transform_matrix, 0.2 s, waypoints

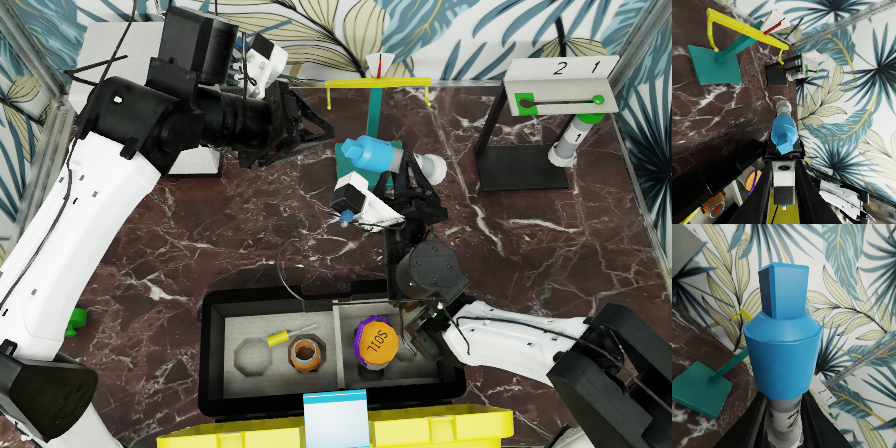R 393 -94 243, 99 3 15, -10 -62 78, 32. L 380 14 325, 24 -78 -57, -8 -60 79, 23. Camera -3 -2 843, 45 0 -89, -1 -100 0
right matrix: -0.114 -0.096 0.989 0.393 0.785 -0.619 0.030 -0.094 0.609 0.779 0.146 0.243; gripper: 0.032
left matrix: 0.967 -0.078 0.244 0.380 0.149 -0.603 -0.784 0.014 0.208 0.794 -0.571 0.325; gripper: 0.023

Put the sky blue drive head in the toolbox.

right matrix: -0.114 -0.091 0.989 0.394 0.787 -0.616 0.034 -0.093 0.607 0.782 0.142 0.242; gripper: 0.015
left matrix: 0.967 -0.078 0.244 0.379 0.149 -0.603 -0.784 0.014 0.208 0.794 -0.571 0.324; gripper: 0.062
